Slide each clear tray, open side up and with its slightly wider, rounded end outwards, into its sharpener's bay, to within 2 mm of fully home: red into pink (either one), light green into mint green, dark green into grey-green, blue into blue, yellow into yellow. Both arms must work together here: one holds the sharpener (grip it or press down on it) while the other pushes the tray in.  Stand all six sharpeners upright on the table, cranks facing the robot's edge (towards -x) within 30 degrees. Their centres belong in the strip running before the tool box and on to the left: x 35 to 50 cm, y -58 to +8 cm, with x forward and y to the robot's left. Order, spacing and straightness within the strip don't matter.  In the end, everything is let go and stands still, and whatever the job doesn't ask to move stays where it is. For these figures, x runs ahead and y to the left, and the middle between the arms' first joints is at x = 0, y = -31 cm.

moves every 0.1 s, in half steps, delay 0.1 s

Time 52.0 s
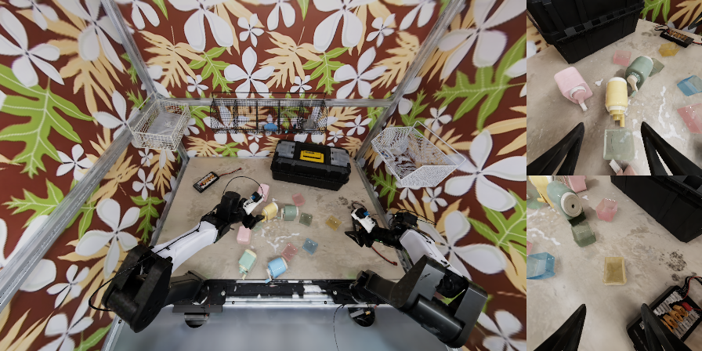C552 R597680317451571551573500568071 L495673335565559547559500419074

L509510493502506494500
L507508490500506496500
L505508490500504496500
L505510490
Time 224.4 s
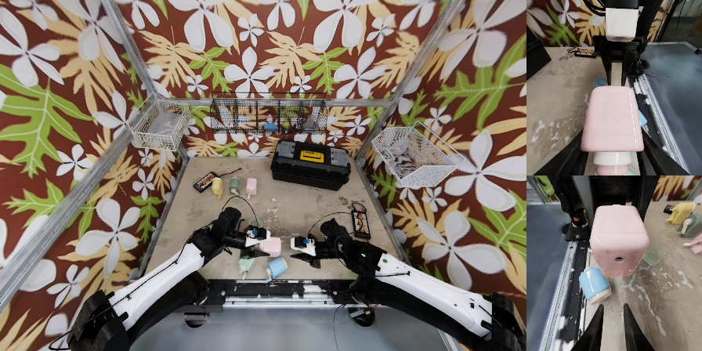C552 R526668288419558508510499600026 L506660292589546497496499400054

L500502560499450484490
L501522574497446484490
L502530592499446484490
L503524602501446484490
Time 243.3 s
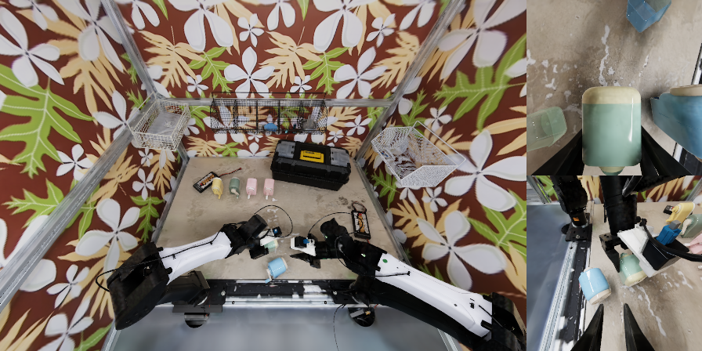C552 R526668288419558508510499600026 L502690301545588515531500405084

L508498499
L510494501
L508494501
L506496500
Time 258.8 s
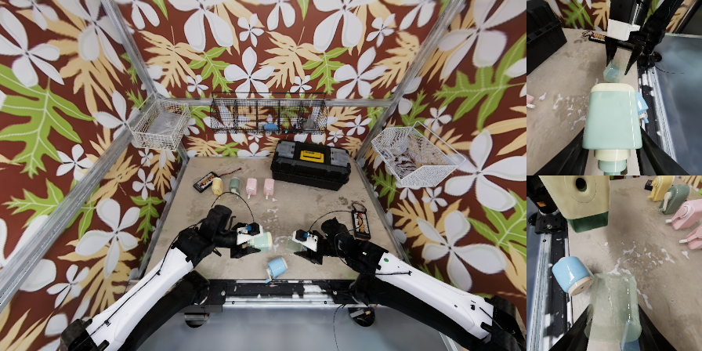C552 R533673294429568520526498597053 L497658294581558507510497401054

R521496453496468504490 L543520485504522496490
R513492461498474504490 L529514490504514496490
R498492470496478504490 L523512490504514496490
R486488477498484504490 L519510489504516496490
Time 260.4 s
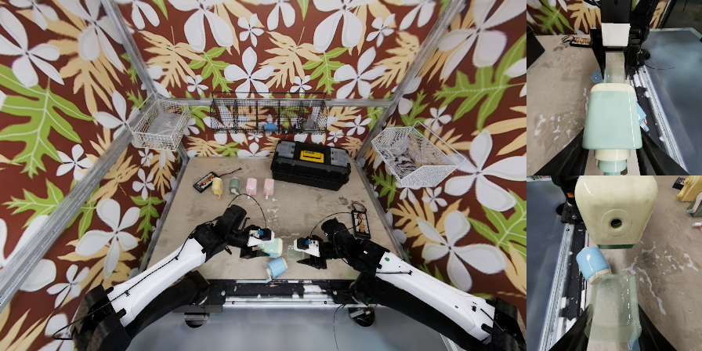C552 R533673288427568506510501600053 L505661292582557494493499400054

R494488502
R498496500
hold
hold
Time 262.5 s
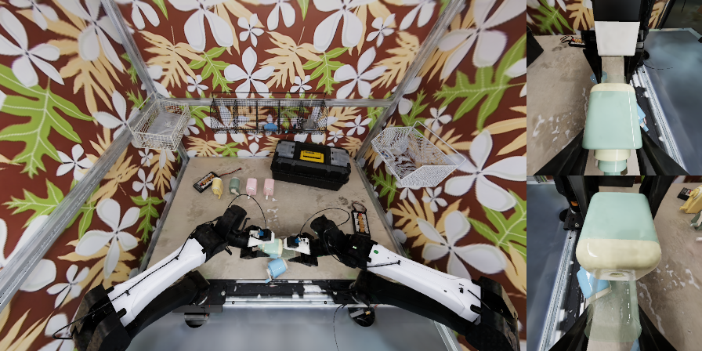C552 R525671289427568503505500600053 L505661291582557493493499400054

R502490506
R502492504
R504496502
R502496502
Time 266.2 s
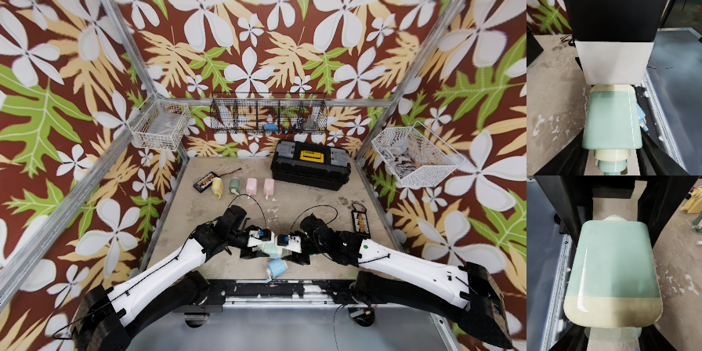C552 R518669290430572505506499600053 L505662291582557494493499400054

R498502502
hold
hold
R500502500500502500523
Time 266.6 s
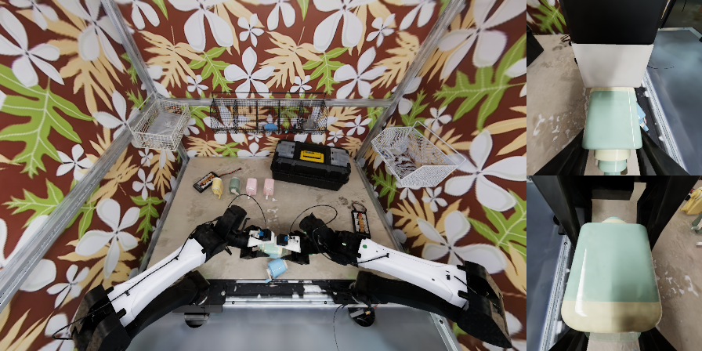C552 R518669290430571505506499600053 L505662291582557494493499400054

R500502498498506500522
R514502497499506510520
R530504494499506520500
R545506491498504522500
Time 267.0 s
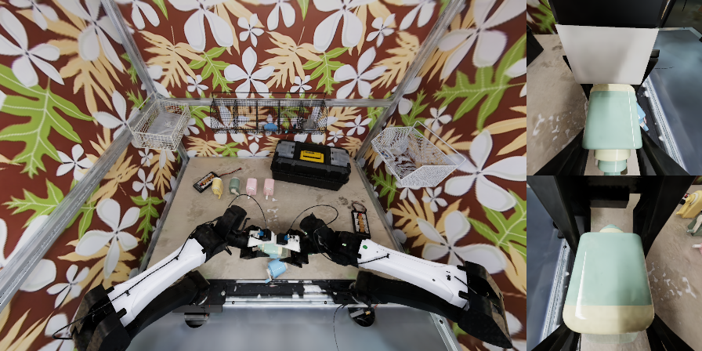C552 R517668290427568507508498600074 L505662291582557494493499400054

R543504489497500518500
R531500486497496514500
R527506484495494510500
R527512482496494506500
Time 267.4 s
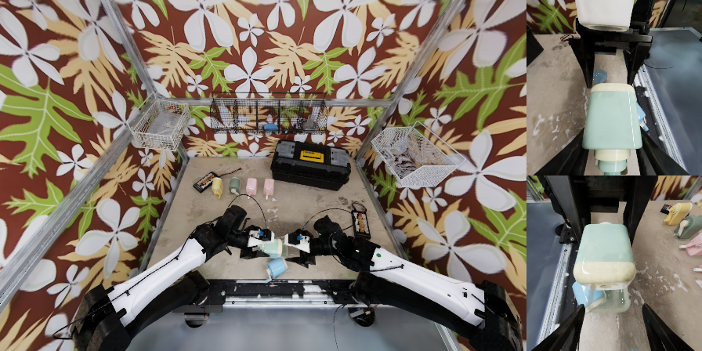C552 R523666291421560511512498599074 L505662291582557494493499400054

R527514482496494506500
R525514480496492504500
R527516480494492504500
R523518482494494502500
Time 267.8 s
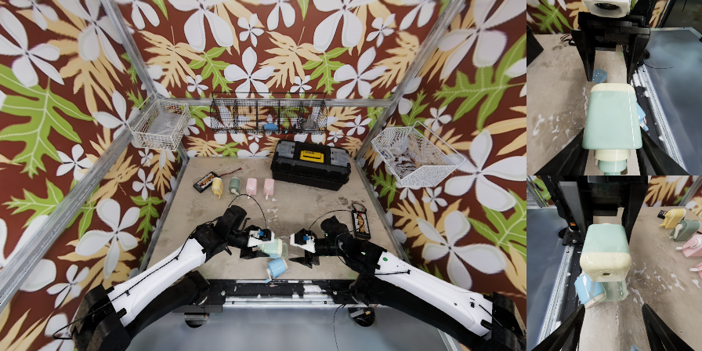C552 R525665291418556511512497599074 L505662291582557494493499400054

R519522479492494497500
R514526479492494495500
R511526481492494495500
R513528481492494493500
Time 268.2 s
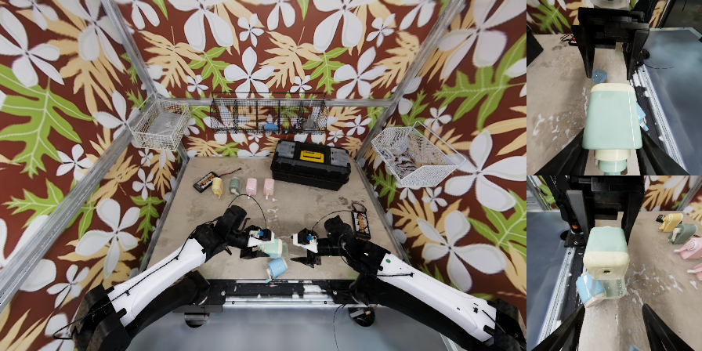C552 R526664291416553511511497599074 L505662291582557494493499400054

R513528483492496493460
R511522487494496496460
R509514491496498496471
R504506494498498498492
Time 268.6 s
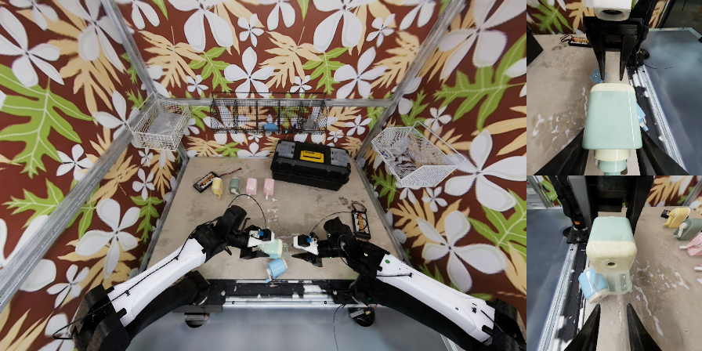C552 R528667289417555508509499600030 L505662291582557493493499400054

hold
hold
hold
hold
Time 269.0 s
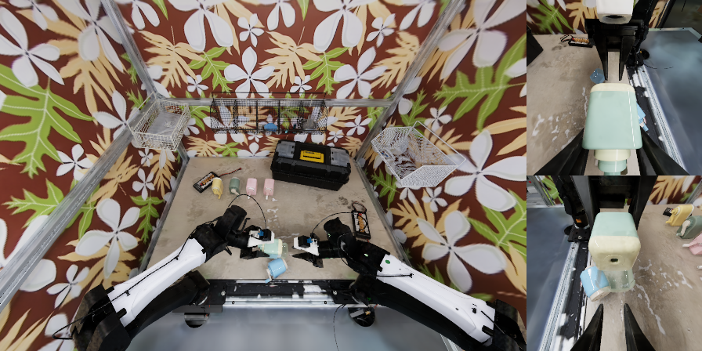C552 R528668288417556507508500600027 L505662291582557493493499400054

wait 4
R482500503
R464502505
R447500508
R439498516
R442484524506508504500
R448470528507510509500
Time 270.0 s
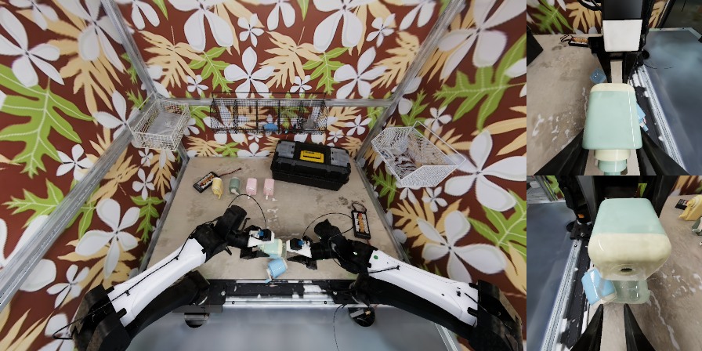C552 R522673286420560502505504600027 L505662291582557493493499400054

R452464529509510511500
R454468525509508509500
R465476520508508507500
R475476518508508507500
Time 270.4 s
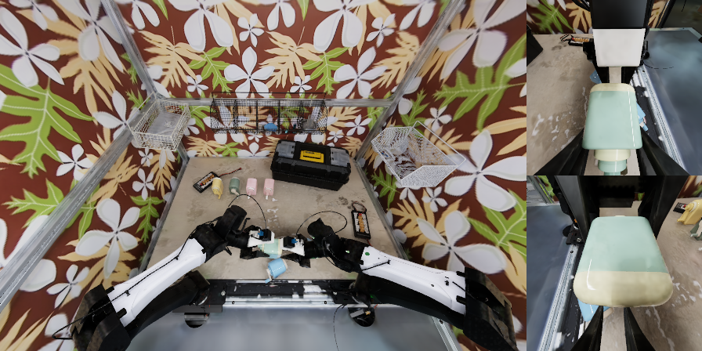C552 R518672288420559504507503600027 L505662291581558493493498400054

R477470518507506511500 L504496502
R477468516507504511500 L504496502
R477468516509504511500 L504496502
R477468516509504511500 L504496502
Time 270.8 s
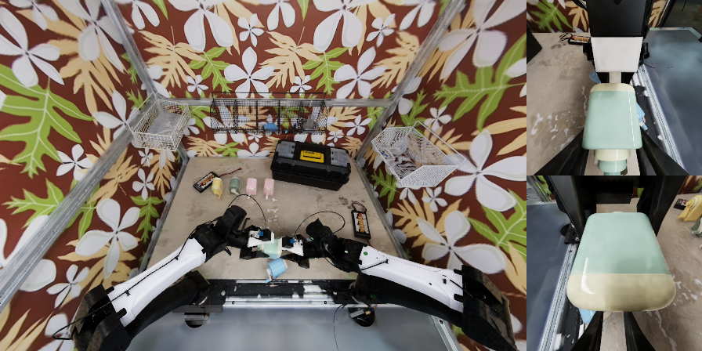C552 R517672288420560504508504600027 L505662291581558493493498400054

R499468514509502511500 L504496500
R517468511509502513500 L504496500
R524468508507500513500 L504496500
R532478498506498504500 L502498498
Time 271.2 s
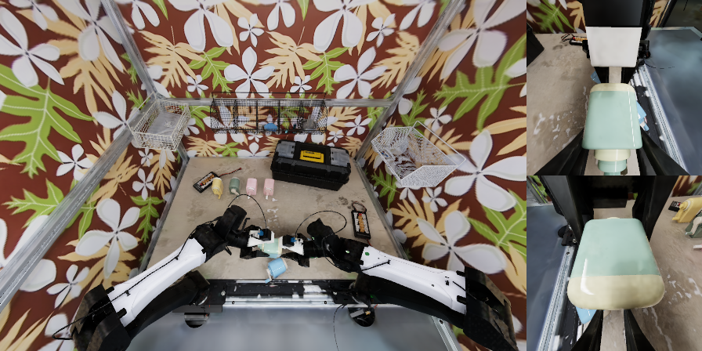C552 R518668290418556509511500599027 L505661292582557495494500400054

R535502488498494494500 L498502496
R539520483495494486500 L496504496
R535526482491494485500 L496506496
R533526480491496485500 L496508498
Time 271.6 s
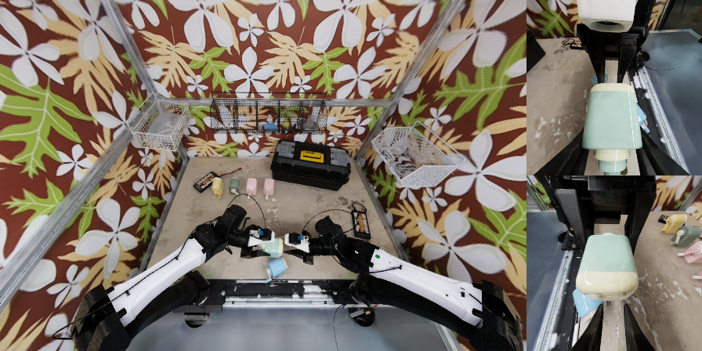C552 R520665291417555511511497599027 L506661292583556494492500400054

R533524482491496485500 L496508498
R535520482491496483500 L494506500
R537520485491496483500 L496506500
R537520483491496483500 L496504502
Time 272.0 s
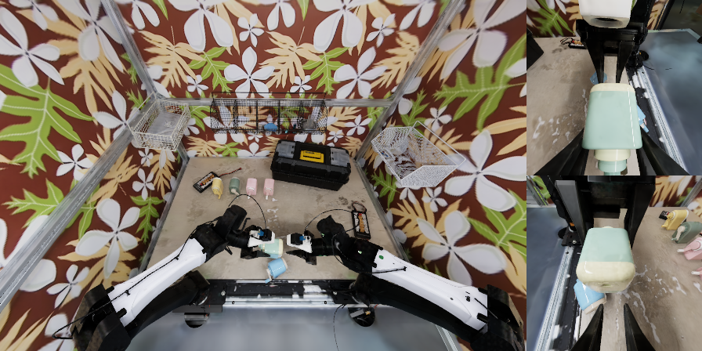C552 R523665291419558511511496599027 L506661291582556493492499400054

R533524480489496485500 L498502502
R525524480489496487500 L498502504
R521524479491496489500 L500500504
R519522481491496491500 L500500504
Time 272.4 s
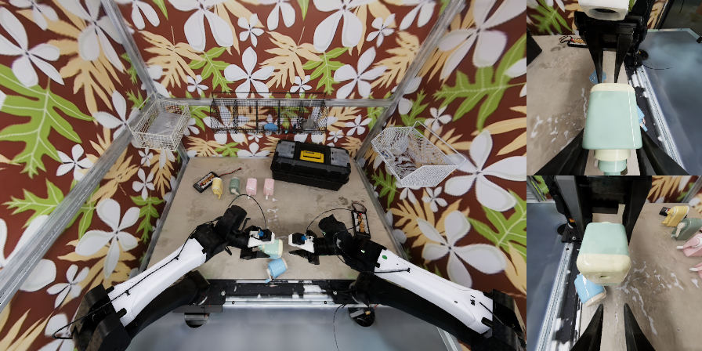C552 R525665291420560511511497599027 L505662291582557493492498400054

R517520483491496491500
R517520483491496491500
R515520485492498493500
R511514489494498496500
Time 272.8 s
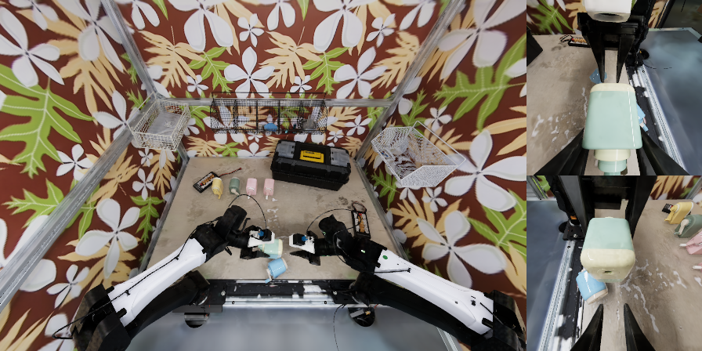C552 R526666290421561509510498600027 L505662291582557493493499400054

R507510490
R506512494
R504510496
R502508498
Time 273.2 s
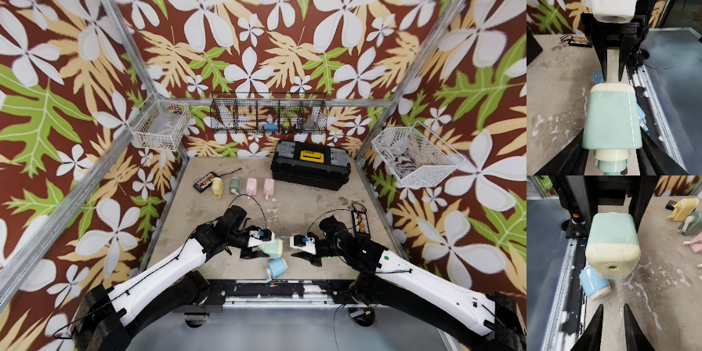C552 R527667289422562507509499600027 L505662291582557493493499400054

R502508498
R500504500
hold
hold
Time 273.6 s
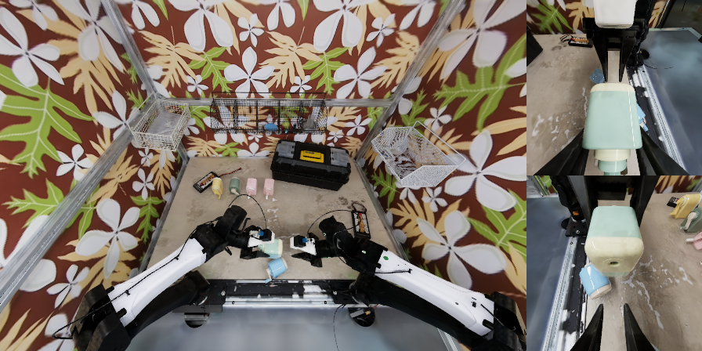C552 R528668288423563507509500600027 L505662291582557493493498400054

hold
R512504503500508496540 L502500506500492496490
R524508506498514494540 L505502512500484494490
R551520510499526488532 L508506523503474490490
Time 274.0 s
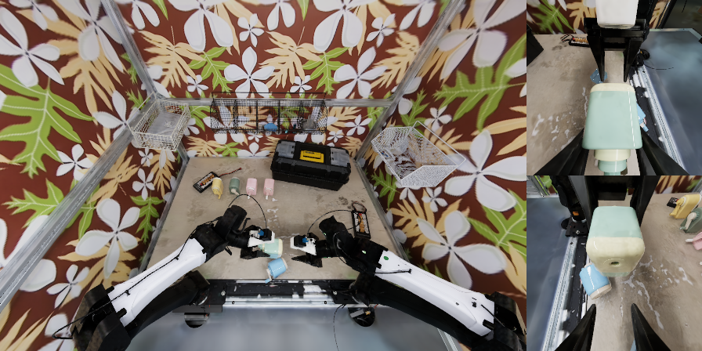C552 R528668288422563507509500600056 L506662292582557495495498400054

R575532513495536484511 L510510531503468486490
R581538514493536479506 L512508533503468486490
R587542512491536479500 L515504543503466482490
R589544510490536477500 L519500549507466480490
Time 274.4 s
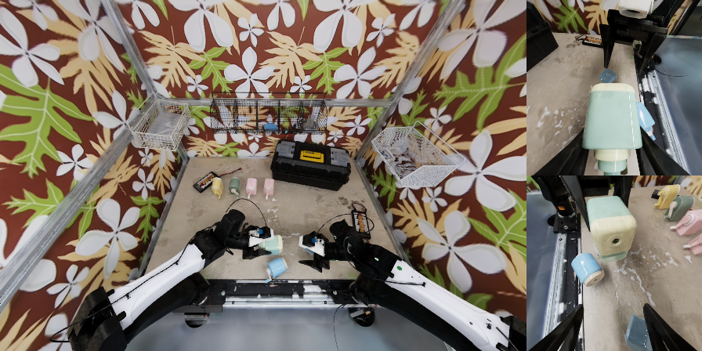C552 R537669290426564519523498597077 L506664295584554506508497400054

R598552509488536477500 L520500554508464478490
R598552505488534475500 L525502568510462479490
R598550501488534475500 L528506582510460479490
R585544494487526479500 L526502580512462479490
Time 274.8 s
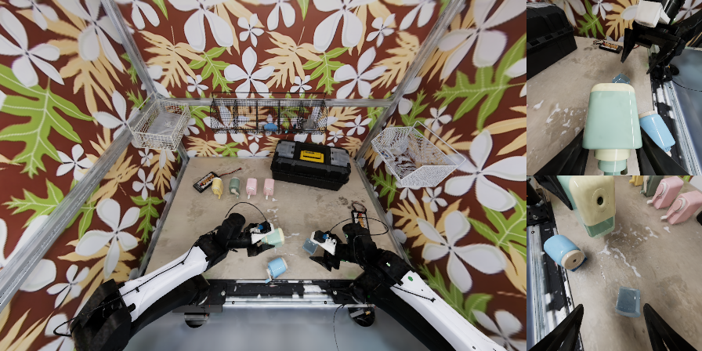C552 R553675294438571533546499589077 L509668304585548522527497404054

R565536491487520483500 L528500586513460481490
R547530487489514485500 L530494590515458483490
R529522484489508489500 L530494592515460485490
R519516487493504491500 L529488596515458487490
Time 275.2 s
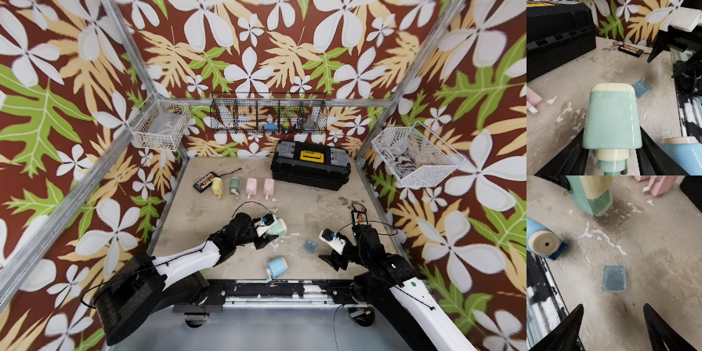C552 R561678295446576536555499583077 L513673313582546535541496409054

R515512491494504494500 L533478605517456485490
R509510493496502496500 L533472603519458485490
R508508495 L529480602517456487490
R508508495 L527486600515456491490
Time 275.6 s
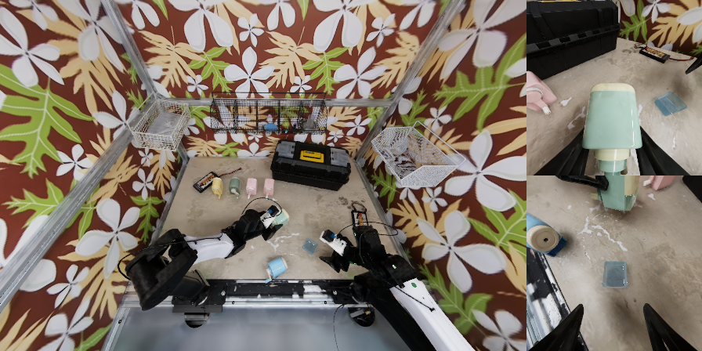C552 R562679294448577536556500583077 L517676326574544551557498418054

R506506494 L525488596513456491490
R504506496 L523490596513456491490
R504504498 L521494596513454493490
R502504498 L517498593511456493490
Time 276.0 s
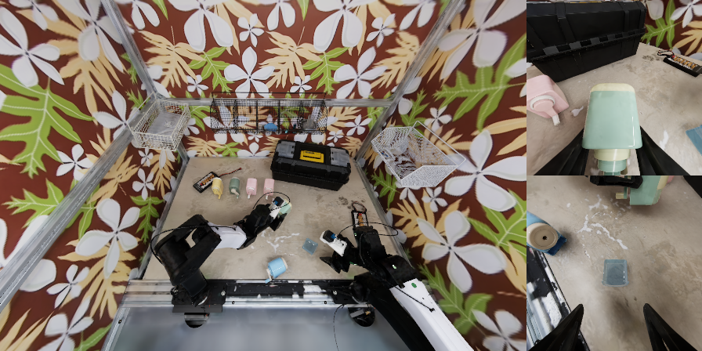C552 R563680293448578535556500583077 L523679342562542566573500432054

L518500591510454495490
L516502591508452495490
L512502581508456495490
L509508577506450496490
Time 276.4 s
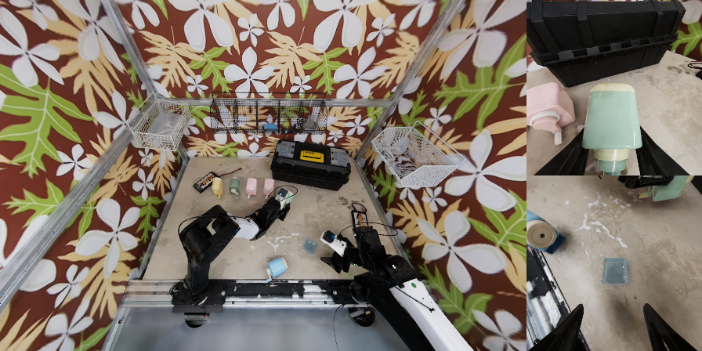C552 R563680293449579535557500582077 L527680354550540577584500445054

L503516570504448500490
L498516552502456502490
L491518541502452502490
L485518537502450504490
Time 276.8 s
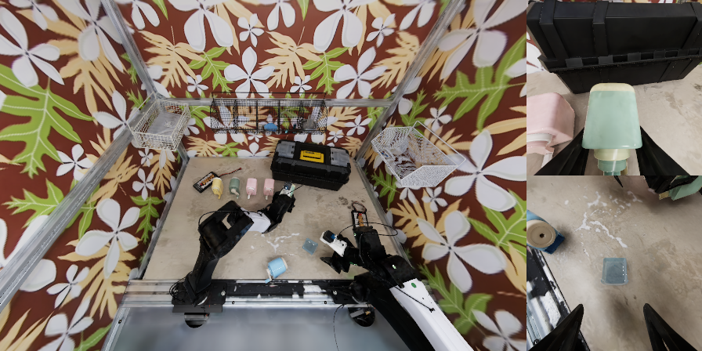C552 R563680293449579535557500582077 L531681365533537587593499464054

L488516529502456504490
L483516519498464506490
L477516510491470507490
L479522511483476509490
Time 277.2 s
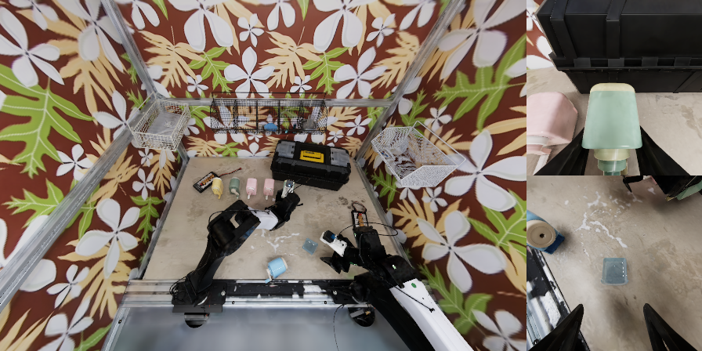C552 R563680293449579535557500582077 L532682369520538590598499478054

L483530509477484508490
L484536503477488510490
L482544501477492510490
L484548499479494511490
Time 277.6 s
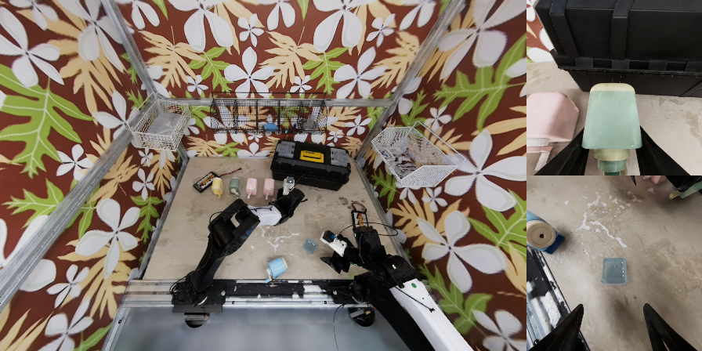C552 R563680293449579535557500582077 L532682370515545588599498484054

L486546503479496511490
L484536505485496509490
L486530505489496507490
L486526505494496506490
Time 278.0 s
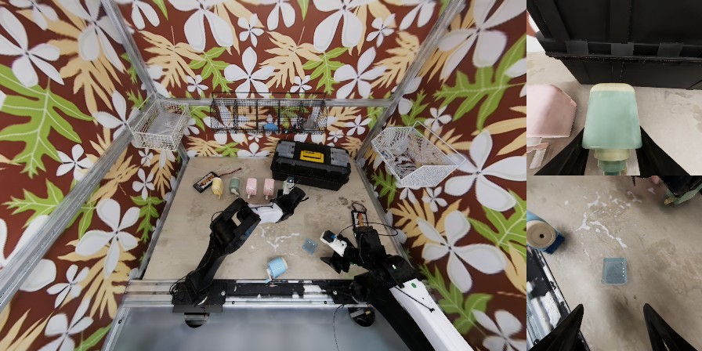C552 R563680293449579535557500582077 L532686370514553584599499484054

L490520505496496506490
L490516505498496504490
L488512505500494504490
L488510505500494504490
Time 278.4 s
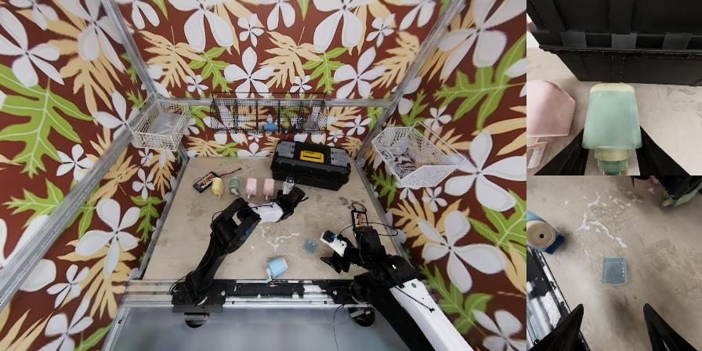C552 R563680293449579535557500582077 L532688370514555582599500484054

L488510505500494504490
L490508505502496504490
L490506505502496504490
L490506503
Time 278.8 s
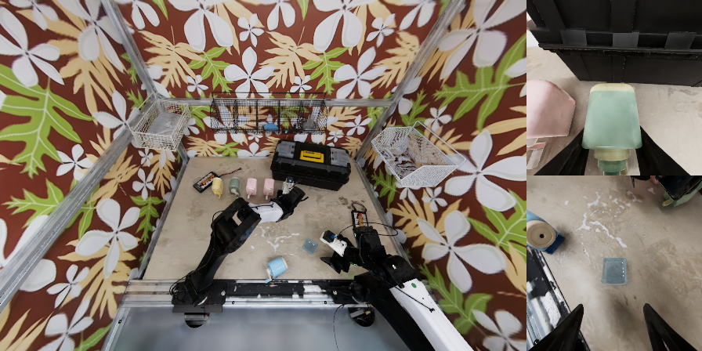C552 R563680293449579535557500582077 L532688370513555582599499484054

L492506501
L494506502
L494508500
L496508500
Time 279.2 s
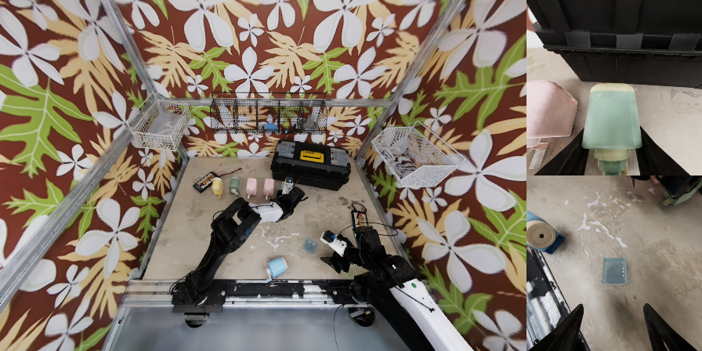C552 R563680293449579535557500582077 L531688371512555583599500486054

L496506498
L498506498
L498506496
L498506496
L498506496
L498506496
L498506498
L498506498
R494504506 L498506496498500502532
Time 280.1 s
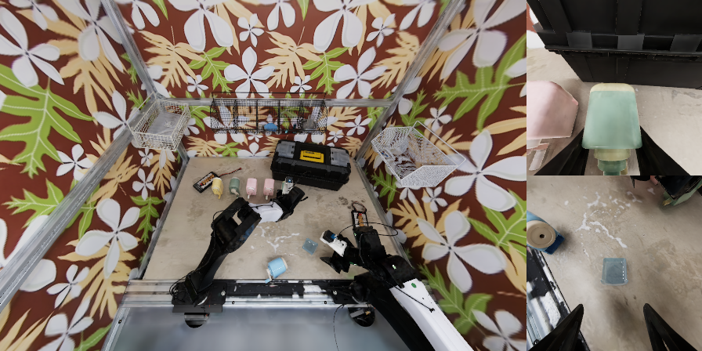C552 R563680293449579535557500582077 L531688371511554583599500486054

R485508511 L498506496498500502532
R468526524 L498506498498500502528
R457544537498506498500
R463558540500510498500 L502484500
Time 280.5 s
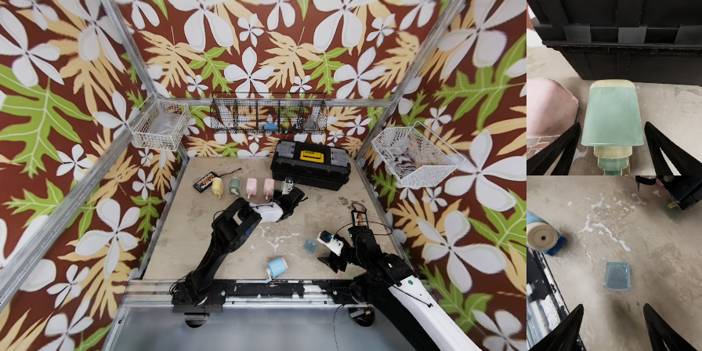C552 R559683294448579533554501584077 L530689371511555583599502486085

R473556544506514500500 L502472500
R485542541512514503500 L500442494
R491528537512510505500 L501410490502502496500
R496518524510506503500 L505400490505502492500
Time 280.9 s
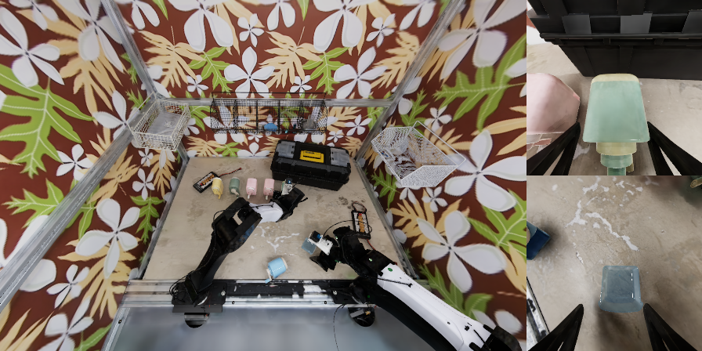C552 R556693296450581532556502583077 L529691369509558581599505486085

R496506522508504503500 L502386472507508488500
R497502516508504503500 L498394450507512488500
R499506512 L492414437503514492500
R501508508 L495434425501518492500
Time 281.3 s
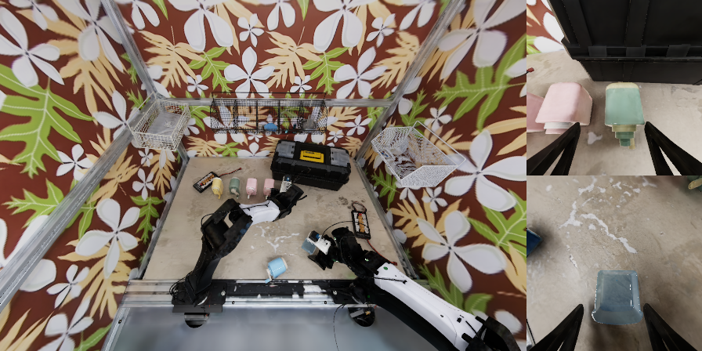C552 R555695298449579535557501582077 L525680366510557581599505485085

R503504508 L500446416501524492500
R502502506 L494458407499528492500
R504502504 L498452410501532488500
R504502504 L502446414501534486500
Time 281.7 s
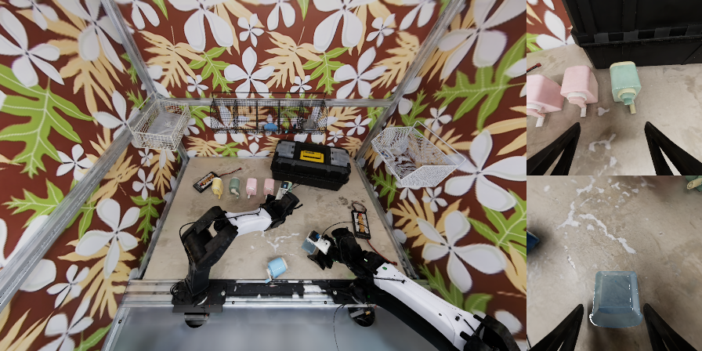C552 R555696299449578535557500582077 L520678352515561578597507476085

R504502502 L506444414503536484500
R502502502 L506446412501538486500
L506450410501540486500
L504454408499540488500
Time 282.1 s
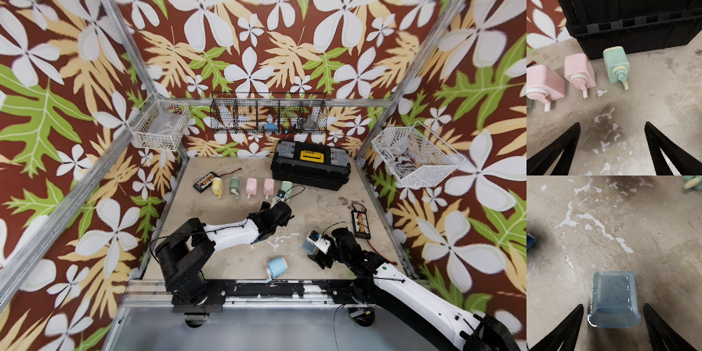C552 R555696299450579536558500581077 L516675337528562573591505460085

L503458406499542488500
L501462404499542490500
L497468404497542492500
L495470401496540494500
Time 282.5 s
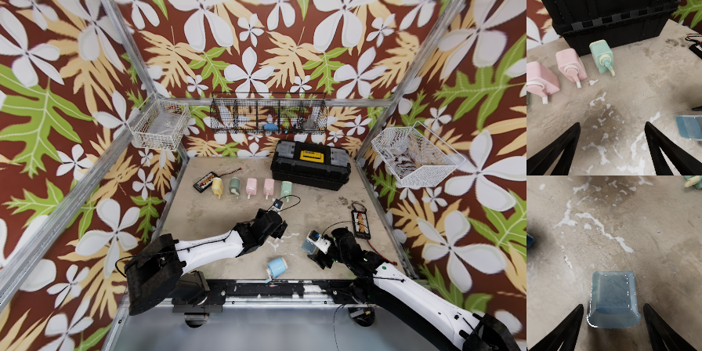C552 R555696299450579536558500581077 L513672325540563567584503446085

L493474399496540496500
L491476399494540496500
L487480399494540498500
L485482399494540500500
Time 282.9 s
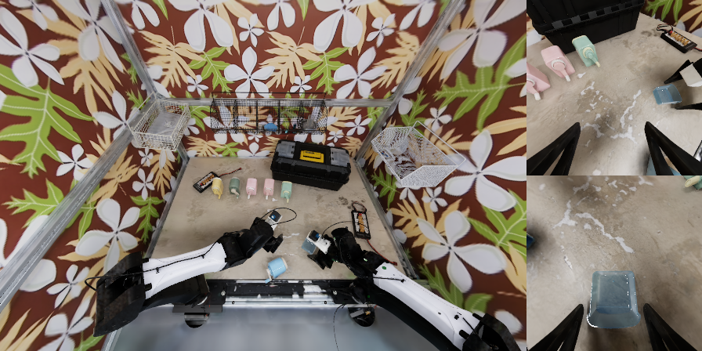C552 R555696299450579536558500581077 L510669312551563558574502432085

L483484397494540500500
L481490396494538500500
L477496396494536502500
L477500396494534502500
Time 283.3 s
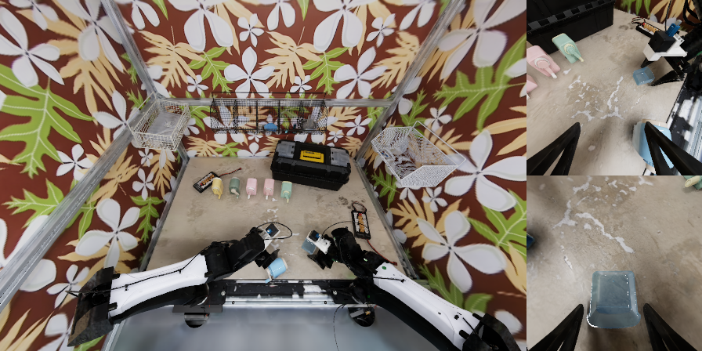C552 R555696299450579536558500581077 L507667297560564548561502420085

L477508406494528502500
L478514420494520500500
L480518438494512500500
L483512453494506498500
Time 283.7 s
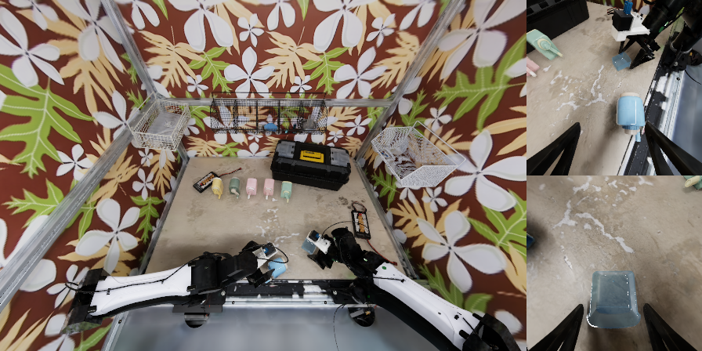C552 R555696299450579536558500581077 L503670282565567536546503411085

L488504465494502496500
L492498473496500494500
L494496477496500494500
L495496480497500492500
